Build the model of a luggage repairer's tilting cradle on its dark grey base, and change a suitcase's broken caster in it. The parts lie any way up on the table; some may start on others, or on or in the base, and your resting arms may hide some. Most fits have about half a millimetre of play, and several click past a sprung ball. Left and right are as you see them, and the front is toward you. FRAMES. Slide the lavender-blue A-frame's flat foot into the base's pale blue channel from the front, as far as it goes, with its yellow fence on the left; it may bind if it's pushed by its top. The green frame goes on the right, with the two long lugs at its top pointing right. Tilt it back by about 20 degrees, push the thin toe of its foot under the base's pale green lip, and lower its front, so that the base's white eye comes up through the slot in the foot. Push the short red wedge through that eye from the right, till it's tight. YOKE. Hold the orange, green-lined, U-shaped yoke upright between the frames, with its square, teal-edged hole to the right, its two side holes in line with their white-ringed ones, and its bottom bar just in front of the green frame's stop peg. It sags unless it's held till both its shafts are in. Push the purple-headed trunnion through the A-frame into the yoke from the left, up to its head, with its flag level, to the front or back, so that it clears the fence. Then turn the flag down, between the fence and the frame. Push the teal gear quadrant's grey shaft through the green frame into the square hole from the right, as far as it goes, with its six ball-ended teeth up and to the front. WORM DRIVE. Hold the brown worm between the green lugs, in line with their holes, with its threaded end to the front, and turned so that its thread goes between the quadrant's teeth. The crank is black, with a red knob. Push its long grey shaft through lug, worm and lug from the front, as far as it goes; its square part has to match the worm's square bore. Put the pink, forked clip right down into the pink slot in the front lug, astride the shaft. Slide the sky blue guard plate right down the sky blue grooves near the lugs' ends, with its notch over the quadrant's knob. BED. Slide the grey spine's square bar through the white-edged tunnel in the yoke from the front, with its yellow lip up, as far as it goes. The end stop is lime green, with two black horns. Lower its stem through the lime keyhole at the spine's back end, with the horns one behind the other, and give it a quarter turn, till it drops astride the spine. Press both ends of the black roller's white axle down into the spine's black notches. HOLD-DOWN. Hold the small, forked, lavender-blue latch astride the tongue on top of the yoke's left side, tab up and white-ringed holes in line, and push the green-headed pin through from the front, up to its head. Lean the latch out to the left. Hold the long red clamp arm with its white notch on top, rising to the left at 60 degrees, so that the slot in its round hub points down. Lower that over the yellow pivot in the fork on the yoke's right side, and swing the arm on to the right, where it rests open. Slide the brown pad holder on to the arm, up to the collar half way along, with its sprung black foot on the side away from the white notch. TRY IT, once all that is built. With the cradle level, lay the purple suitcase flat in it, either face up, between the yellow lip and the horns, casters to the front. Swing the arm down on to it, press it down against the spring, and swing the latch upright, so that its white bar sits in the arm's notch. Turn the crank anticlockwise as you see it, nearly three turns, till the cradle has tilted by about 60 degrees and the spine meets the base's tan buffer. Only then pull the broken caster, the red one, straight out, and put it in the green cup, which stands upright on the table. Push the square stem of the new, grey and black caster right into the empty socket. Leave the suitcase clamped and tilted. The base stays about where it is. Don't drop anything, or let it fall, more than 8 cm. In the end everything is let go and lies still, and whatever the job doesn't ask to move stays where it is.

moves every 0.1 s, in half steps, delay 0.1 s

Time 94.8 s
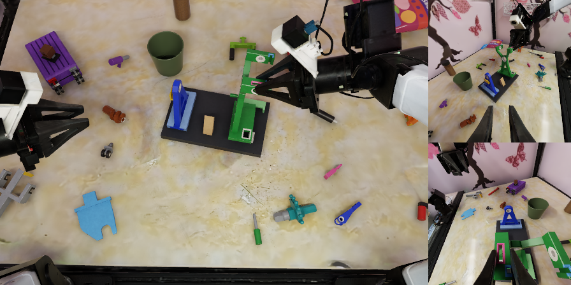C566 R522631334409538512520516597020 L454624312585527545547501412022

R517528524480508488490
R517528524480508488490
R517528524480508488490
R517530524480508488490
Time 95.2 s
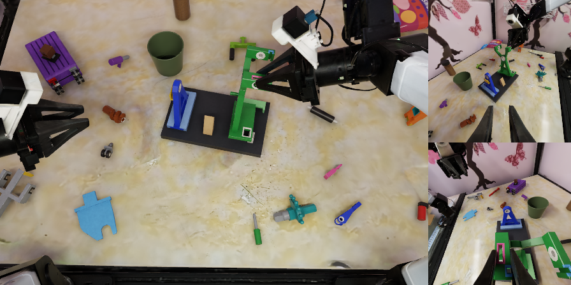C566 R523630337408538510519522596020 L454624312585527545547501412022

R517530524478508489490
R517530524482508488490
R517530524484508488490
R517530522488508487490
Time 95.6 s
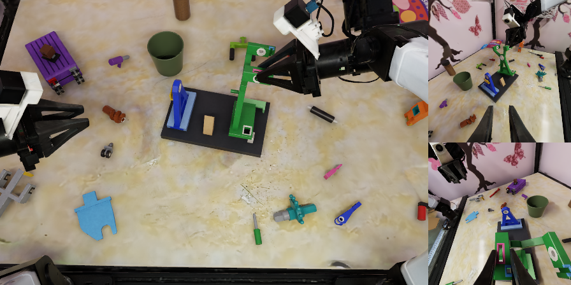C566 R523629340408538507519528594020 L454624312585527545547501412022

R516530518490508487490
R514532514492508487490
R514532512494508487490
R514532512494508487490
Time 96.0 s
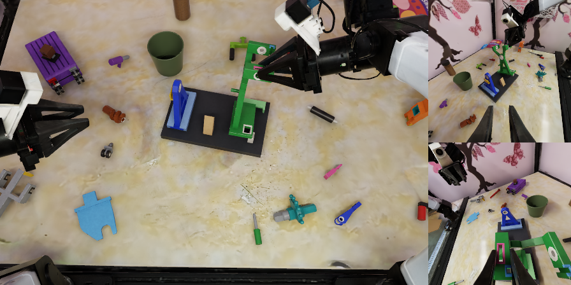C566 R524629341407537506519531593020 L454624312585527545547501412022

R514532512494508487490
R514532512494508487490
R514532512494508487490
R514532512494508487490
R511530507504508485490
R508528503512506484490
R508530497518508484490
R507532495520508481490
R505532493522510479490
R502532498520510479490
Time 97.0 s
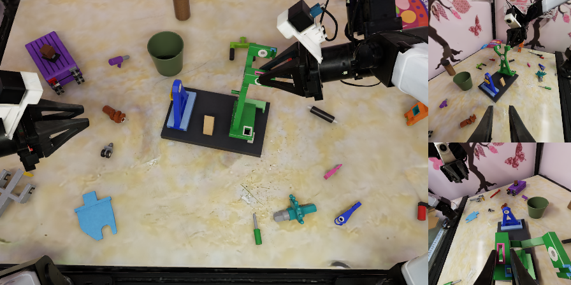C566 R524630338407536508518525595020 L454624312585527545547501412022

R504530503516512480490
R505530505510512483490
R505530505508510483490
R504530503508510483490
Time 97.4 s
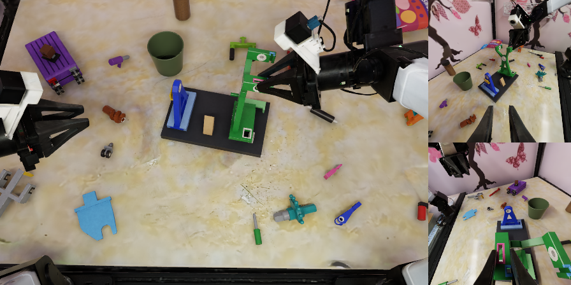C566 R523630335408537511518518597020 L454624312585527545547501412022

R504532501506510483490
R504530503504510483490
R505530507502510484490
R505530509502510484490
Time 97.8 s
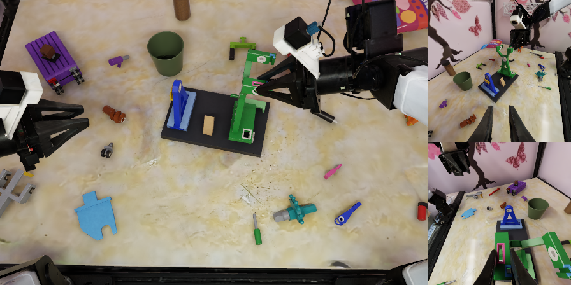C566 R523631334408537512519515597020 L454624312585527545547501412022

R505530507502510484490
R505530507502510484490
R505528507502508484490
R505530507502508484490
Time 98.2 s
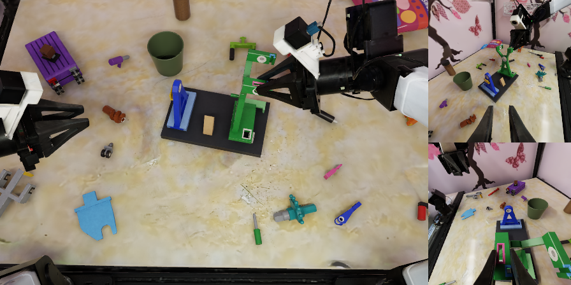C566 R523631334408537513520515597020 L454624312585527545547501412022

R505530507502508484490
R505530505508508483490
R502532502516510482490
R501534496520510481490
R499538494522510479490
R499542496520510479490
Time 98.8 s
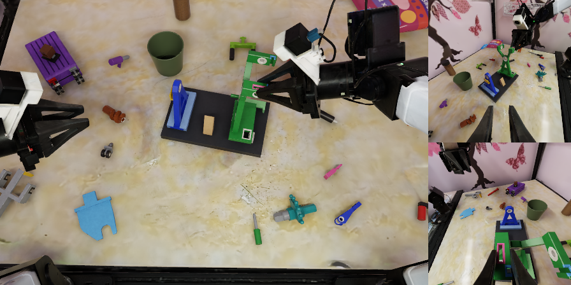C566 R523630332408537515520509597020 L454624312585527545547501412022

R499546496518510480490
R502546502512510480490
R503550506505510479490
R507556507499510480490
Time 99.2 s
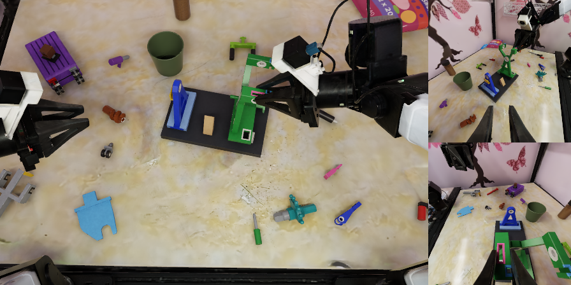C566 R522630329409537519521502598020 L454624312585527545547501412022

R509560505497510478490
R510566503495512476490
R510572503493512475490
R510572503493512475490
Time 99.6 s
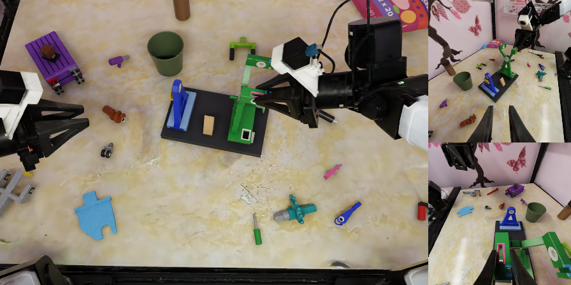C566 R522630328409537519521501598020 L454624312585527545547501412022

R511572505491512475490
R513572504491512475490
R513572504491512475490
R511572505491512475490
R511572505491512475490
R513572504491512475490
R513572504491512475490
R510572503491512475490
R513570506487512477490
R515566510485510478490
R516564514481510480490
R516558518481510480490
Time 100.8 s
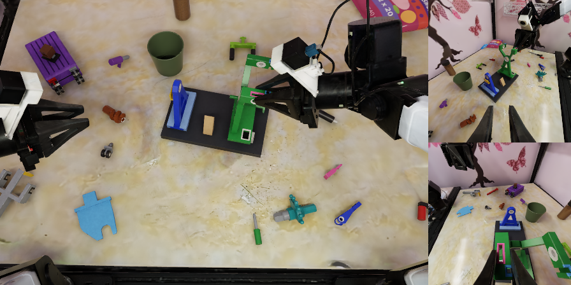C566 R522630329409537519521502598020 L454624312585527545547501412022

R516554518480510482490
R516554518480510482490
R517550520482510484490
R519546520482510484490
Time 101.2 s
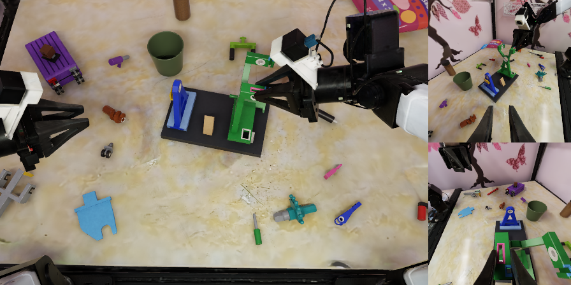C566 R522630331409538516520507598020 L454624312585527545547501412022

R517544520484508484490
R517540520484508486490
R517538520484508486490
R517534520486508486490
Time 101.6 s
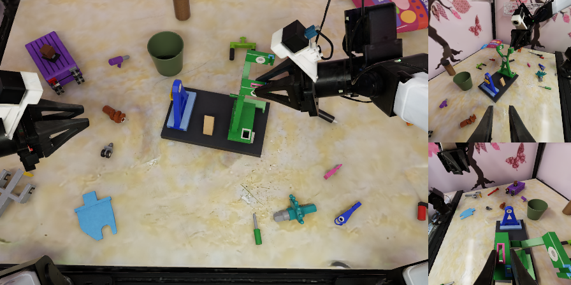C566 R522631333408538514520513597020 L454624312585527545547501412022

R517532520484508486490
R519530520484508488490
R517528522482508488490
R517528522480508488490
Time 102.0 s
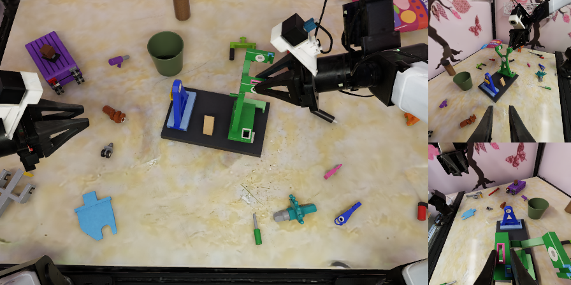C566 R522630335408538512519517597020 L454624312585527545547501412022

R517528524480508488490
R519530524480508488490
R519530524479508491490
R519530524478508489490
